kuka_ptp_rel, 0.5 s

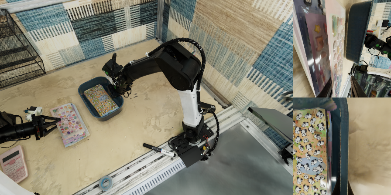R joints 29 109 68 -21 0 22, 387 -93 29, 39 22 -89, 14 -97 -18, 4. L joints 9 117 69 -52 66 10, 342 201 61, 6 -91 -41, 7 -40 91, 28. Camera -136 7 701, 51 -28 -81, -49 -87 0

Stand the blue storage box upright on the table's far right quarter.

R: PTP_REL {A1 -0.82, A2 -2.84, A3 4.37, A4 -7.31, A5 -0.30, A6 -0.73}
R: GRIP(0.0)
L: PTP_REL {A1 5.57, A2 2.92, A3 4.82, A4 -12.28, A5 -1.39, A6 11.79}
L: GRIP(28.2)
